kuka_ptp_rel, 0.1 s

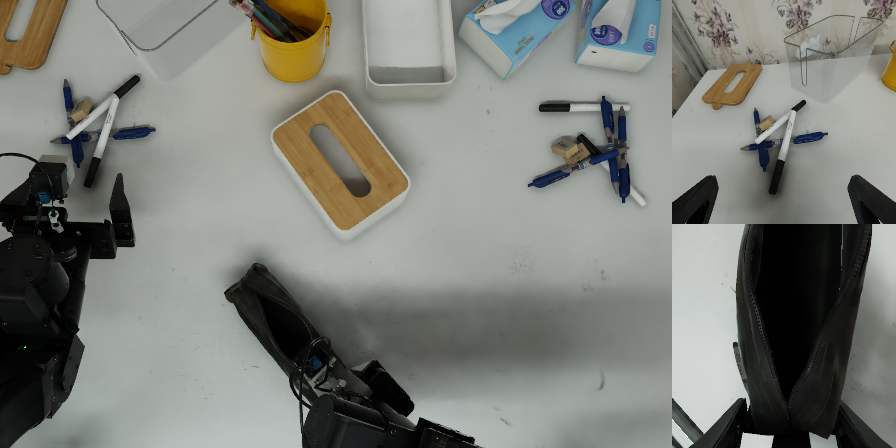R joints 70 85 41 -21 10 25, 133 -16 43, 31 34 -89, 70 -72 -3, 59. L joints -2 85 22 42 -5 6, 383 304 107, 93 5 -37, 0 -99 -13, 89. Camera 153 6 868, 23 -2 -97, 0 -100 2

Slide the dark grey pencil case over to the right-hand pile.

R: PTP_REL {A1 0.72, A2 -2.37, A3 -1.78, A4 -1.39, A5 1.57, A6 3.91}
R: GRIP(55.2)
